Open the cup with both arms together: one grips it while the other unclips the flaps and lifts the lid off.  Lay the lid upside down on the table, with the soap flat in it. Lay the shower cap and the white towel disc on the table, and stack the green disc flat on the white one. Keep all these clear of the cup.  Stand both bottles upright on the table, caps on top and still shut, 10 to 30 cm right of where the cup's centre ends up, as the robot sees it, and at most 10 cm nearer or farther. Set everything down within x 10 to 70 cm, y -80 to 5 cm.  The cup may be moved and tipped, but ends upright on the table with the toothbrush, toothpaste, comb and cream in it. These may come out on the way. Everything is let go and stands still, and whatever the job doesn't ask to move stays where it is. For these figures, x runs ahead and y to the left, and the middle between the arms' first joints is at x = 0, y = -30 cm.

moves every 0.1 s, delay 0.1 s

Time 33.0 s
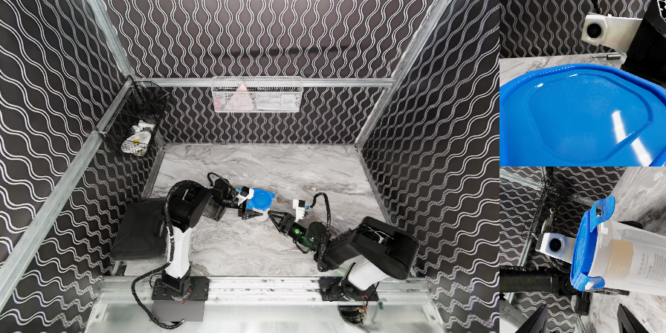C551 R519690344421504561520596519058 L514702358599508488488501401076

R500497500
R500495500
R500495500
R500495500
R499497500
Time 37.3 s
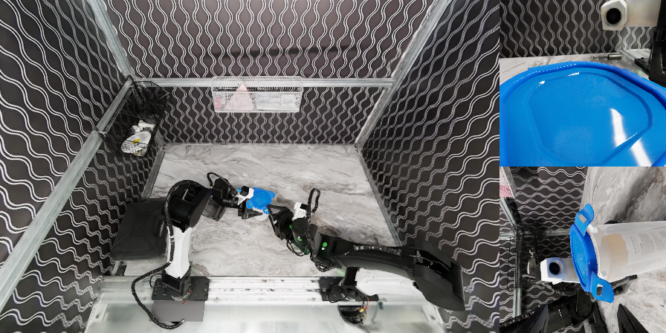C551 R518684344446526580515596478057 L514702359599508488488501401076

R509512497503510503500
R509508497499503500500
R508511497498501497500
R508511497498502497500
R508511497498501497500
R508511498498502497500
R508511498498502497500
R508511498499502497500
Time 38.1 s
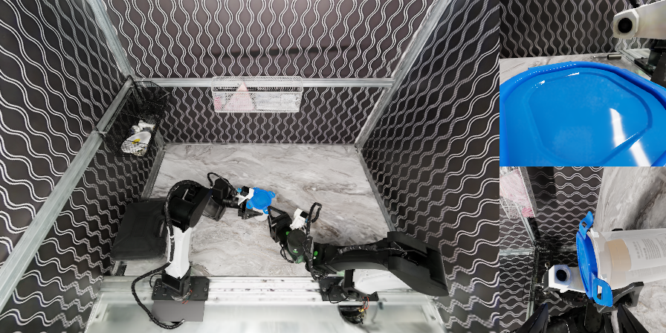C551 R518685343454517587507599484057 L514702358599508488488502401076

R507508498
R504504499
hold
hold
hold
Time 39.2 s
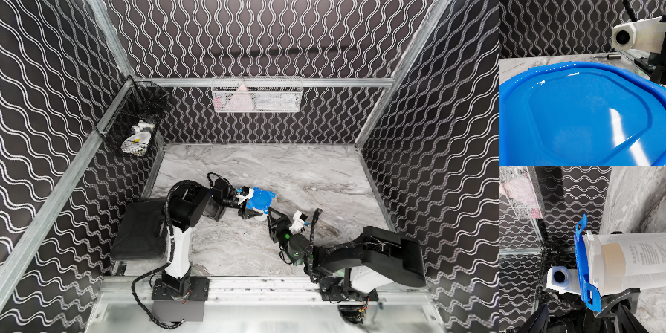C551 R518688344455507589502600493058 L514702358599508488488502401076

R499505506503500498477
R500496504501500498469
R500493503500499497481
R499489504501499499488
R497488505502499501500
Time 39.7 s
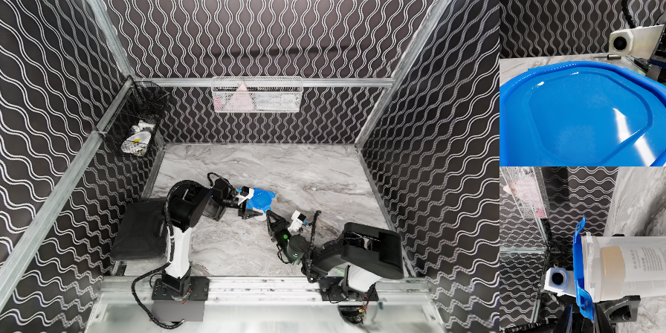C551 R518688345455503589501600497017 L514702358599508488488502401076

R495494507
R493497509
R493498509
R494500507
R494502505501498498485
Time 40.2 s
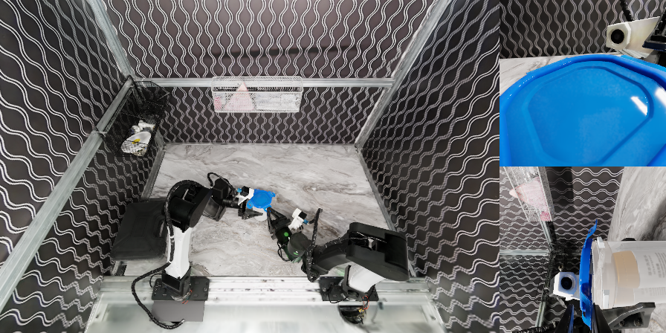C551 R518686347456502590499600498015 L514702358599508488488502401076

R494501504501498498485
R494501504
R494501504
R494501504
R494500504
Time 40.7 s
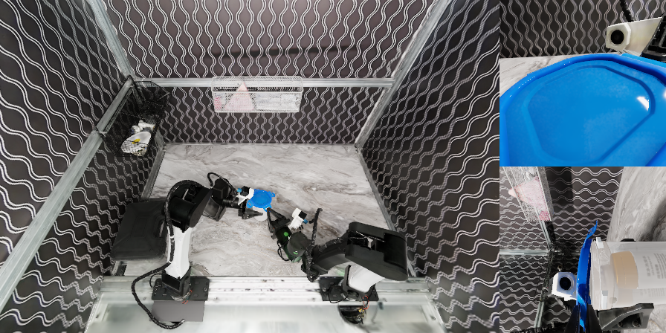C551 R518686347456502590500600498005 L514702359599508488488501401076

R494499503
R495499502 L500499498
R495499501 L500499498
R495499501 L500499497
R495500500 L500499497502502500490
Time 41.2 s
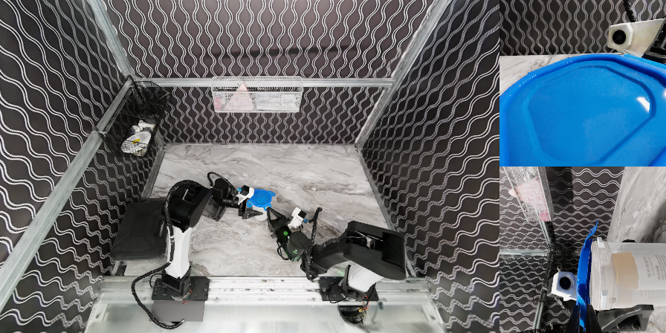C551 R518686348456502590500600499005 L514702359599509489489499401076

R495500500 L500499497502502500490
R495500500 L500499497502502500490
R495500499 L499499497503502500490
R495500499 L500499496503502499490
R495500499 L500499496503502499490
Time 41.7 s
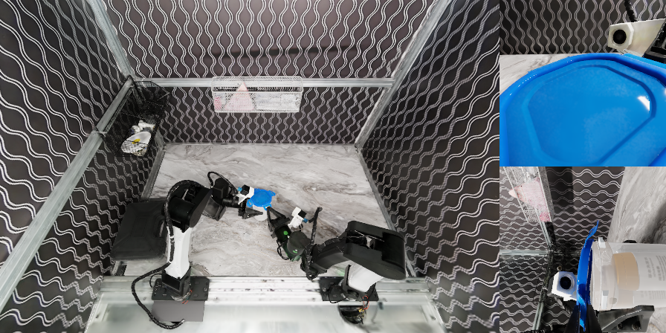C551 R518686348457501590500600499005 L514702359599509489489498401076

R495500499 L500499496503502499490
R495500499 L499500496503502500490
R494486500507498502497 L499501496503502500490
R494472500514498505497 L500502496504502499490
R499467500514497506497 L500502496503502499490
R504466498512497506497 L500502496503502499490
R522479496505499495497 L500503496
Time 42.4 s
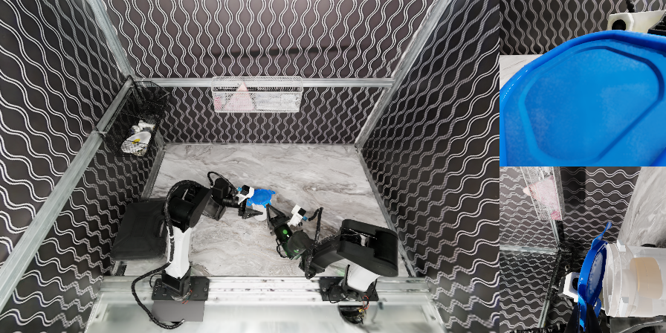C551 R517681349456493589499600508004 L514702359599509489489499401076

R539490494500502484497 L500503497
R562500497499511461497 L500503498
R572515502498518440497 L500503498
R564522502501514431497 L500503498
R555527501501509429497 L500503498
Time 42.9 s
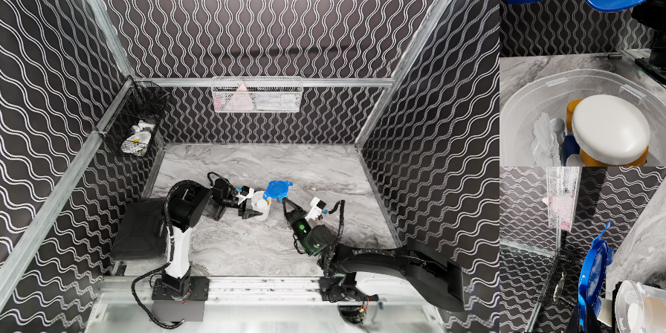C551 R534669349461496592526596514004 L514702359599508488488501401076

R545528500502501429497 L500503499
R537524498503495429497 L500503498
R536522498504494430497 L500503498
R536520498504493430497 L500503498
R538518499505494431497 L500503499
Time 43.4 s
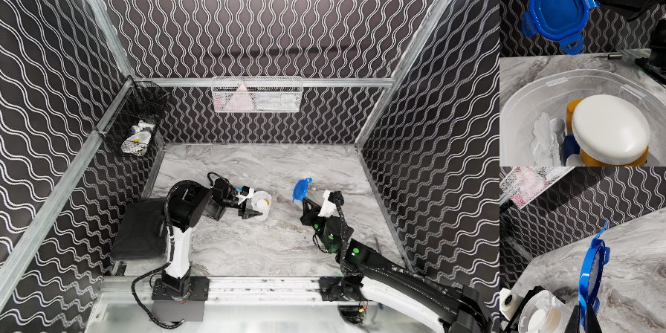C551 R552674351472518594587545517004 L514702359599508488488501401076

R538514501507494432497 L500503499
R538519499505486434497 L504499509503490506490
R537524499502479435497 L508496520507479512490
R545526501501477435497 L512493527516471517490
R546526504502474435497 L513491535525467520490
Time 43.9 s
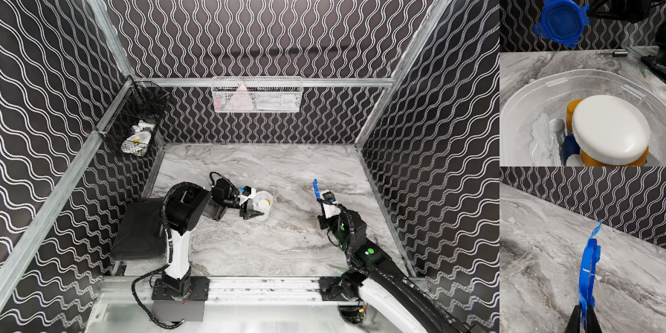C551 R571681353485534593591467527004 L516702359599514495495501400076

R554526509501476433497 L509495537529467524490
R559526513501479430497 L503498539530468528490
R562528514499482429497 L497497540530467530490
R565524516500484428497 L494496542530467530490
R553533511495487450497 L492496542529467532490
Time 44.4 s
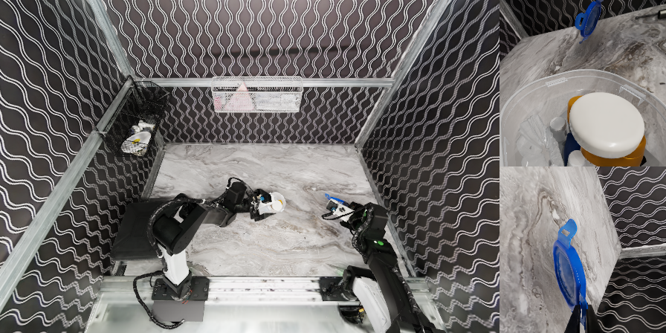C551 R600694357504549587535418545004 L526701360589537525514530406076

R541543505490492471497 L489496542528467532490
R524549501488497488497 L488498536525469534490
R515553496487500497497 L488500531523471535490
R508539498494501499497 L491500529522475536490
R506524500501502499497 L495498527522479535490
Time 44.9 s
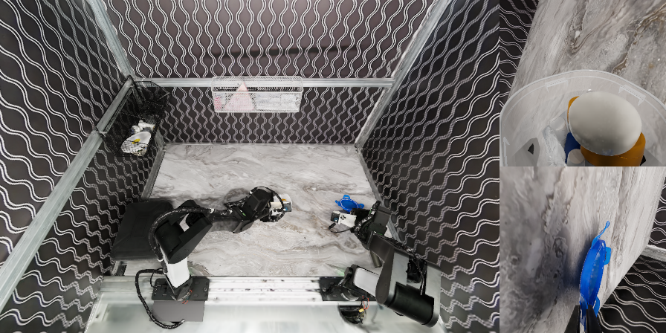C551 R614716357512565575509424565004 L531705363559557557514562423076

R501514497502502499497 L500499525521486534490
R498511493499502500497 L504498524520492532490
R497507492 L508489521514494516490
R497508492498502501497 L511479519509496499490
R497508492498502501514 L509472518506495489490
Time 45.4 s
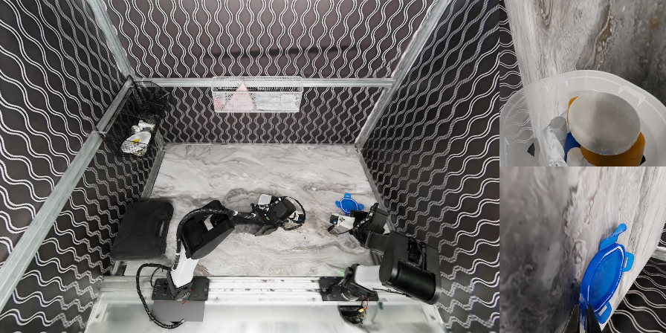C551 R615720358512566575509424565004 L534714365529565571485576437076

R497508492498502501512 L509470518505495487490
R497507492498502501509 L509470518505495487490
R497507492 L509470519506495487490
R499505493 L509470519506495487490
R501502496 L509470519505495487490
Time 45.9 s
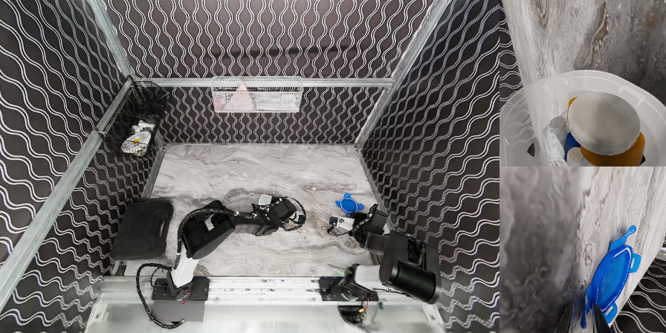C551 R614722357511567574509425566015 L534714364528565571484576437076

R501501497 L509471518505495487490
R500501497 L509472516506496488490
R500501498 L511474512506498490490
R500502498 L512476508506500492490
L511478506505501493490
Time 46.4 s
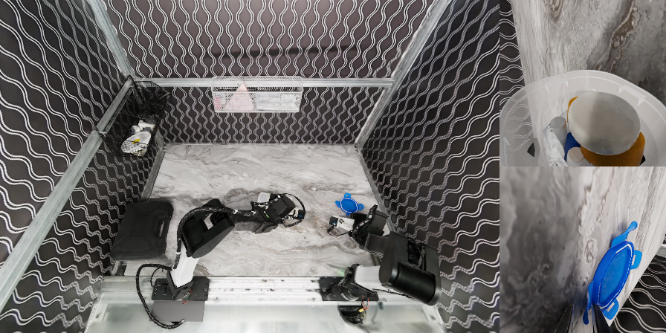C551 R615722356513566574511425566015 L534712368528563572492577436076

L508483504504501495490
L504488501503501497490
L502491500
L501493499
L500494499
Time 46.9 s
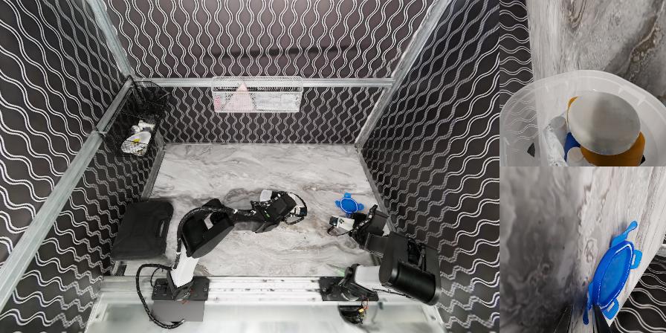C551 R615722356513566574511425566015 L536709369531559574496579439076

L500495499
L499498499
hold
L499503498
L499503498
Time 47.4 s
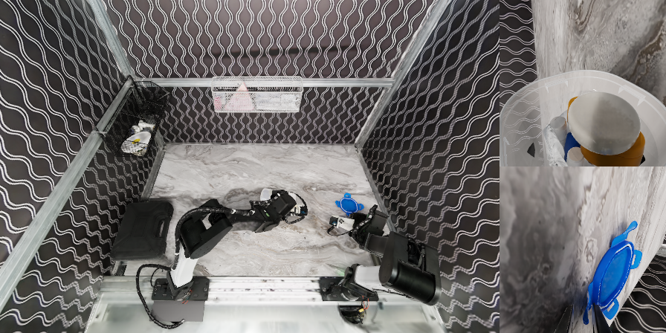C551 R615722356513566574511425566015 L537707369532558575496580440076

L499503499
L498503499
L498503499
L499503499
L498503499
L498503499
R488500475491499505505 L496506498503498514490
R478498450483498509505 L495509497508497527490
R473478455483510525500 L501509497510497533490
R473466470484523541500 L509512496510498534490
R472455495487529549500 L504516497509498534490
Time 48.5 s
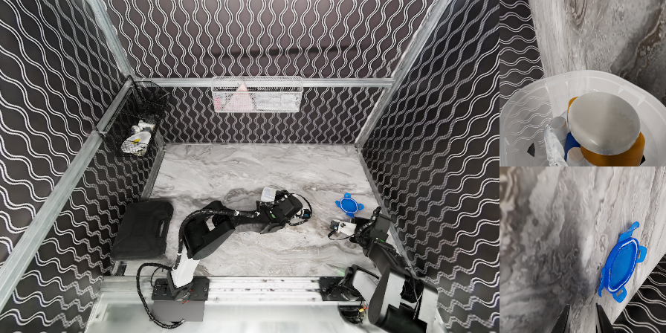C551 R611717346509574567521433571019 L539705368523556580483583446076

R471448510491531550500 L497516499508497534490
R481461515498517530500 L488512503508497532490
R494472518505504509500 L486506506509497530490
R500484512506499500500 L474502512510498527490
R501487511506498499500 L465500517510498526490
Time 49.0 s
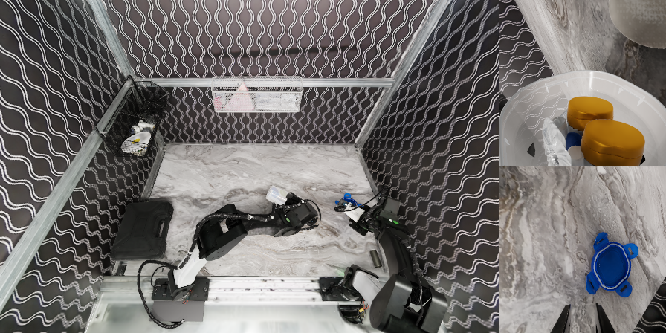C551 R605703349495580559560455566019 L542705367509552585459579456076

R501486511507498499500 L456503520509499522490
R501486511507498499500 L449501523507498517490
R501486511507498499500 L447493525506497511490
R501486511507498498500 L452487525506498505490
R501486511507498498500 L455488522505499503490
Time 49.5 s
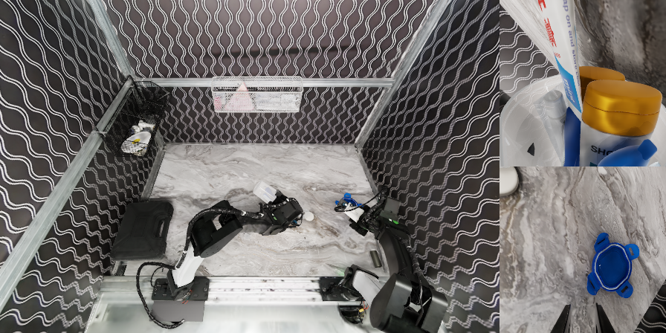C551 R605704349494580559560455567019 L525707374498547588442571461076

R501486511507499498500 L456494520504501503490
R502487510506499498500 L459500516497503497490
R502488509505499498500 L461506513491505490490
R501491506504499499500 L470502510488506477490
R500496502 L479497507488506467490
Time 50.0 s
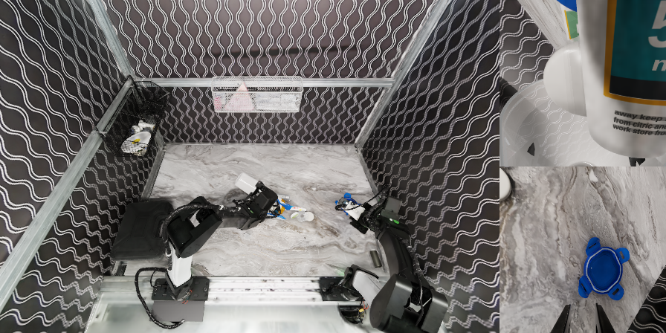C551 R606701351494577563559452565019 L505702382498545589447575461076

R469501496489491512514 L493492505497506459490
R439505492477483523514 L502491504504505455490
R421506499474477528520 L508499500506505456490
R418511501474478528513 L509501498505505456490
R419514497473479528519 L507498498506505455490
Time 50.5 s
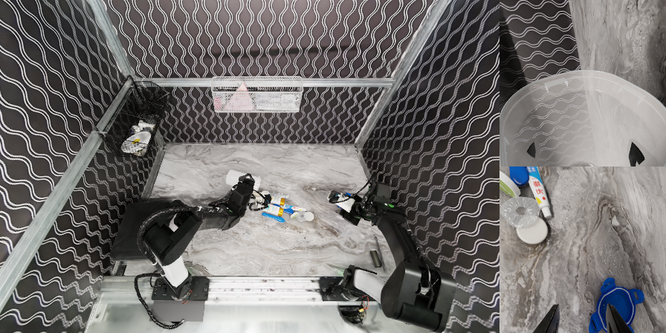C551 R589698356470581550549468581042 L498695384520536591487593466076

R420512496473479527513 L506498499507505454490
R450510496480487517507 L504504498506505455490
R479509495488495506500 L503508496505506457490
R497506491492501502500 L501520496499505475490
R501506491493502501500 L499529497493503493490
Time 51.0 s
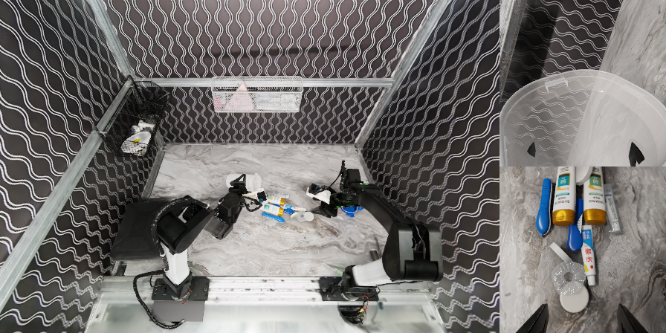C551 R567701359444579525532493594057 L497694383534511593534591476076

R501506491493502501500 L500527498492503501490
R501506491493502501500 L501528498492502503490
R501506491493502501500 L501528498492502503490
R501506491493502501500 L500528498492502503490
R500505492494502501500 L500528498492502503490
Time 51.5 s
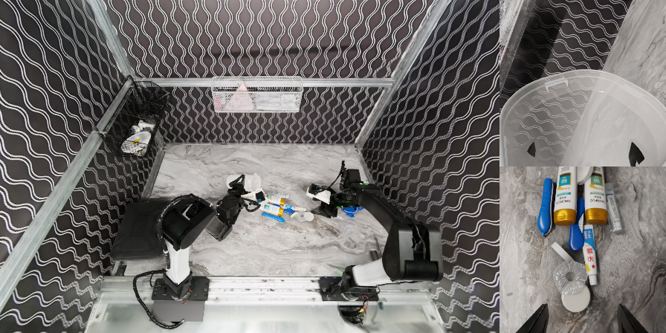C551 R567701358444580524533495594057 L497694383535509593539589477076

R500505494495501500500 L500528498492502503490
R501504495497501500500 L500526498492502503490
R501504497 L500521498494502502490
R501502498 L500512498496501501490
R501502499 L500506499
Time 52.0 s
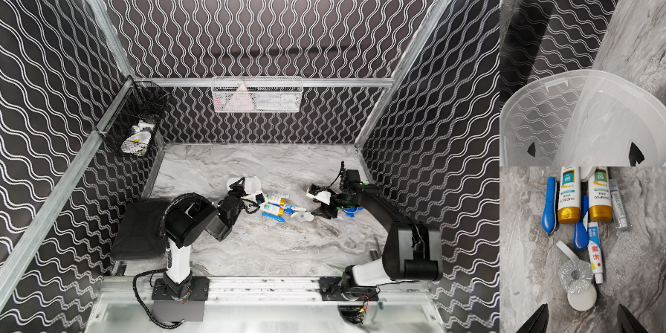C551 R567702357444580522534498594057 L497700383536515592537588471076

R500502499
R500502499
R500502499
R500502499
hold
hold
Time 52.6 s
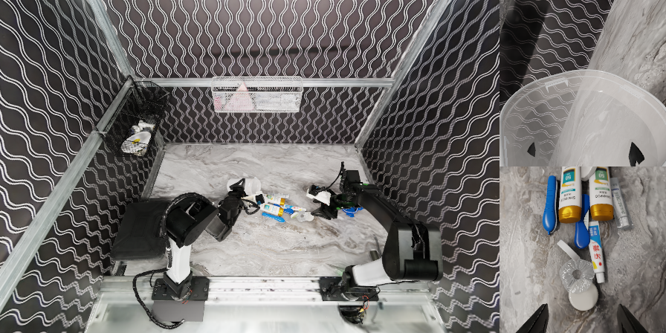C551 R567702356444580521534499594057 L497701383536516592537588470076

hold
R508512498495500485500
R516523497490501470500
R515525499488499462500
R513520504490498461500
R513517506492498462500
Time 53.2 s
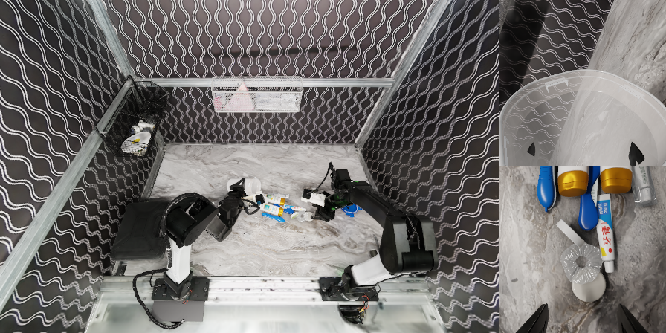C551 R568709355464592511531501595057 L497701383536516592537588470076

R513516506492498463500
R503524514499498478500
R494531523507498493500
R497529514506499499500
R501525502501499498500
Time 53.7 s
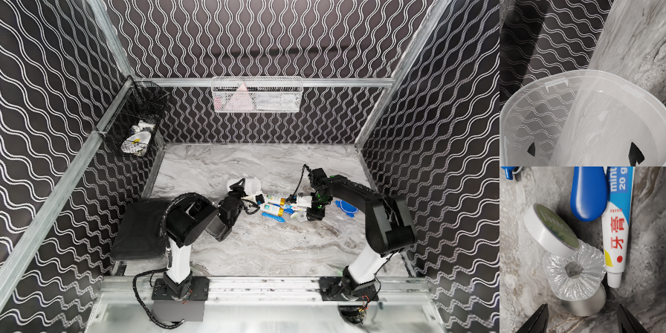C551 R567720357490600503526500596057 L497701383536516592537588470076

R502513501
R501505503
R501503503
R502503503
R502503502
R502503502
R501503502
R502503502
R502503502
R502503502
R502503502
R502503502
R502503502
R502503502501499498495
R502503502501499498495
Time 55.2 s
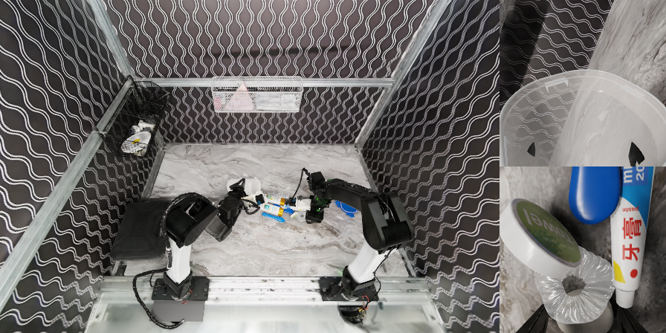C551 R567724356491600502526501596056 L497701383536516592537588470076

R502503502501499498490
R502503501500500499490
R501503500500500499490
R501503500500500499490
R501503501500500499490
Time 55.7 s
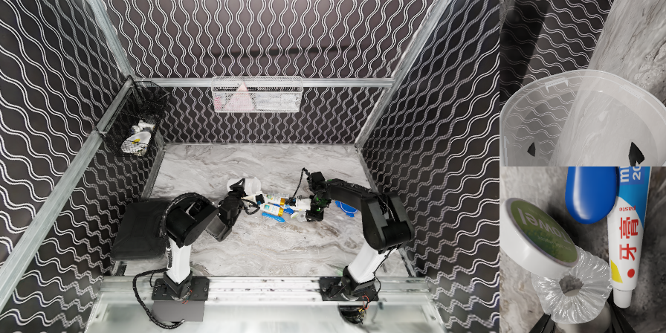C551 R568724357491600502526500596042 L497701383536516592537588470076

R501503501500499499490
R501503501500499499495
R501503501500500499495
R513499496499498499495
R524495490498496499505
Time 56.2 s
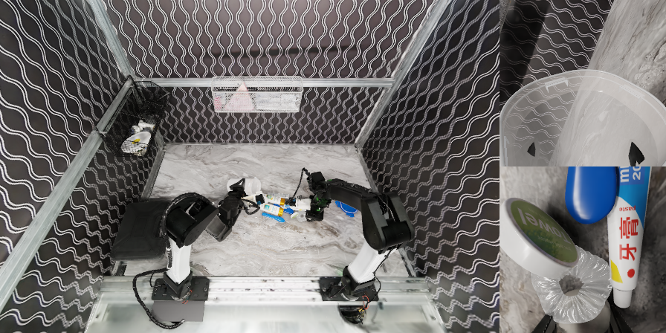C551 R568724357491600502526500596040 L497701383536516592537588470076

R532478485496496498500
R537461481493497498500
R549461498498494499500
R559464520505491500500
R570474524505490501500
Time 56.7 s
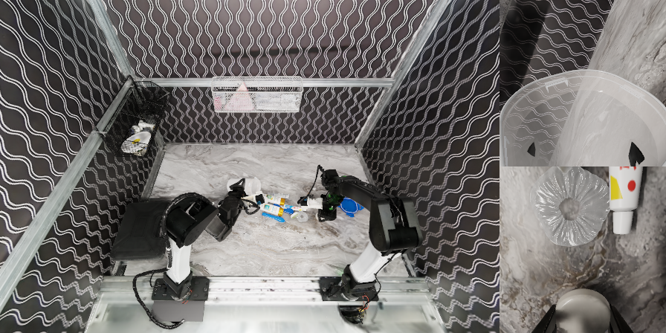C551 R582719356493600499526503597040 L497701383536516592537588470076

R572481518501488501500
R571487518499494501500
R572488521500500501500
R546488514
R520488506
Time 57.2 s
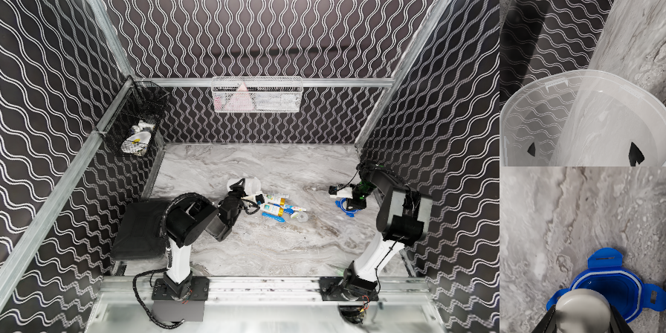C551 R614715367494600503528499596040 L497701383536516592537588470076

R498489497499496502500
R492489497499496502500
R493489499500497502500
R494489500
R496490501
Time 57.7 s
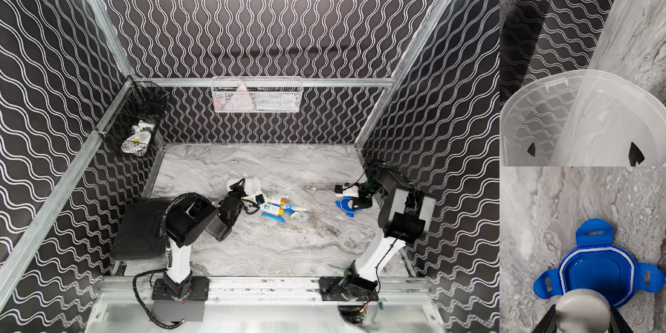C551 R618715367494600502527500596040 L497701383536516592537588470076

R497491502
R497494501
R498495501
R499496501
R500496501
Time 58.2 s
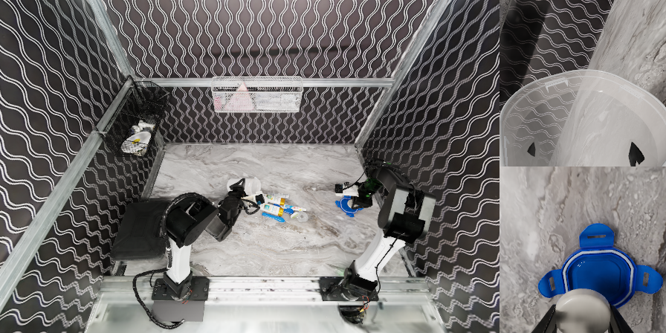C551 R617713367492600501526501597040 L497701383536516592537588470076

R500496501
R501498501
hold
hold
hold
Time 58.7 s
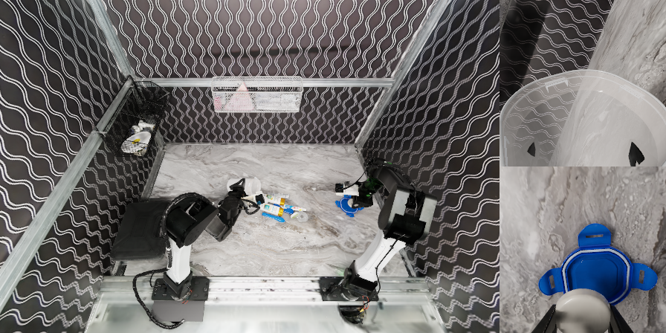C551 R617712367492600503526499597040 L497701383536516592537588470076

R504516514502500498500
R508531527505501498500
R505536520502501499500
R502538507497501500500
R500526499496501501500
R499518497497501501500
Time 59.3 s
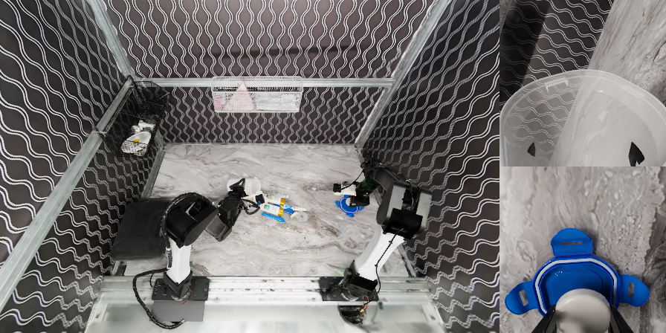C551 R618718372493600505525496597040 L497701383536516592537588470076

R499516496497501501500
R499516496496501501500
R499516495496501501500
R499515495496501501500
R499513496497501501500
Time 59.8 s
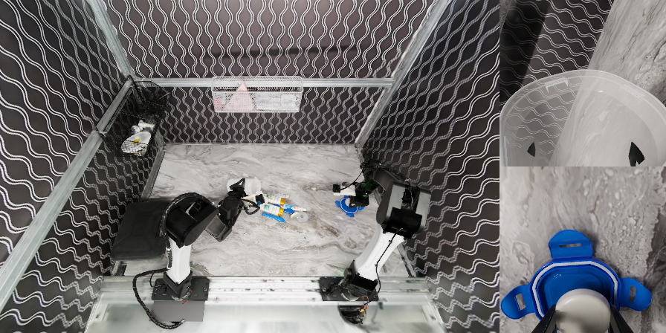C551 R618720372493600505525497597040 L497701383536516592537588470076

R499508497
R500503499
R500502500
hold
hold
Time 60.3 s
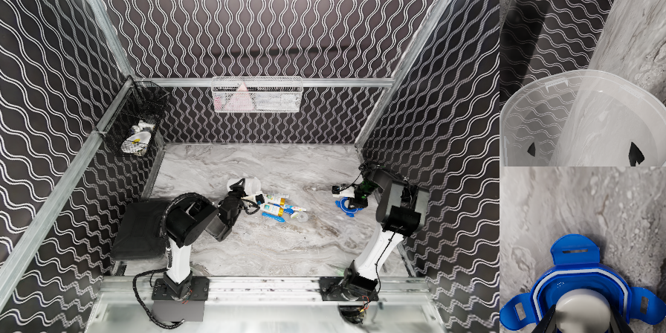C551 R617722371492600503526499597040 L497701383536516592537588470076

R500502500
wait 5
R500502499
R500502499499500500515
R500502498499500500515
R500502498499500500510
R498502494497499500500
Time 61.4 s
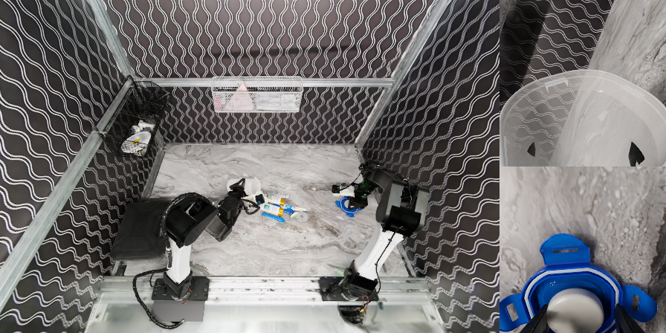C551 R618722372493600505526497596053 L497701383536516592537588470076

R498502494497499500500
R498502494497499500500
R497494490495499501500 L489498504500503500490
R495485486494499502500 L479496508500506501490
R484466485495505508500 L465495513500506501490
R474446485497510514500 L460492513500505501490
R454443505507531514500 L463488512501506500490
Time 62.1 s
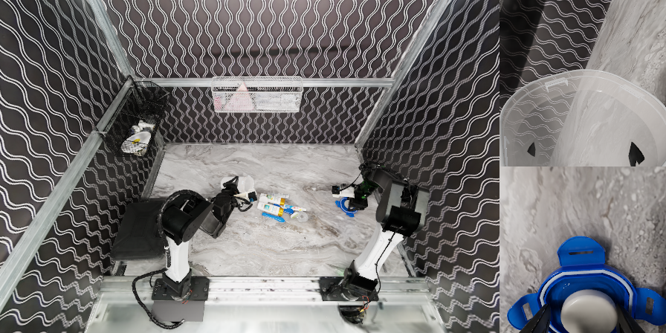C551 R616721369489599500529503596054 L487702387536518592536588469076

R438445522515550511500 L466487511501507500490
R420456519515556511500 L466490510500507500490
R415466514513557512500 L465491511499506500490
R419472512512558513500 L477490508500503500490
R424472515514559512500 L489487506502501499490
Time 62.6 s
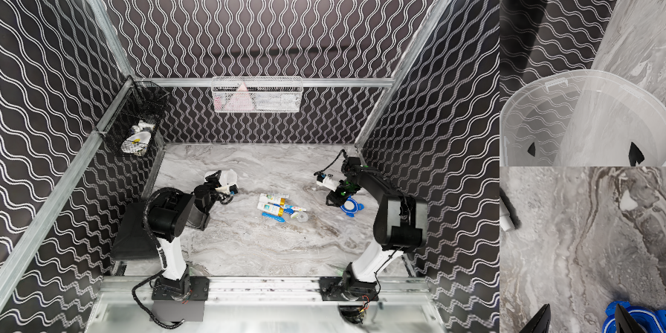C551 R587710370483597516570501571054 L468700394535518592536588469076

R428473517518558508500 L501488502
R431475518520557505500 L505489500
R432478516521555504500 L505489500
R434480514521555504500 L505489500
R436485512519554503500 L505489500
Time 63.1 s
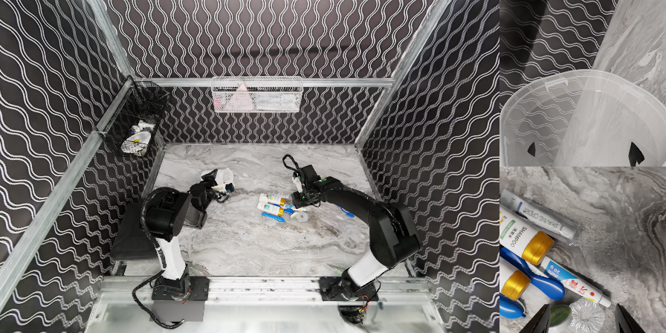C551 R552709367493594534597498524054 L465699395534518592536588470076

R436486512519554502500 L505489500
R436483510519552500500 L504489501
R437482506518549499500 L503492501
R457481508513530500500 L502497500
R478481510509511501500 L501502499
